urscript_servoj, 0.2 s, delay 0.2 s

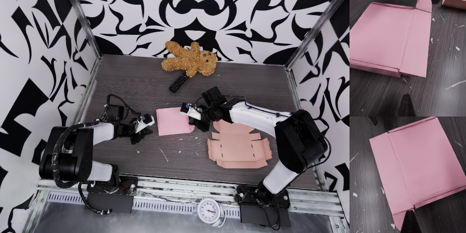R joints 38 101 62 -23 -23 -38, 281 -5 76, 9 57 -81, 99 -15 1, 0. L joints 0 79 23 -8 47 57, 236 182 41, 28 -73 -62, -93 -37 2, 0. Camera -120 46 840, 49 3 -87, 8 -100 1
servoj([0.6546, 1.7562, 1.0844, -0.4082, -0.4099, -0.6677]) # right
rq_move(255) # right
servoj([-0.0055, 1.3871, 0.4002, -0.1311, 0.8183, 1.0002]) # left
rq_move(255) # left

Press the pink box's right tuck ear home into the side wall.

servoj([0.6521, 1.7669, 1.0394, -0.3687, -0.4116, -0.6564]) # right
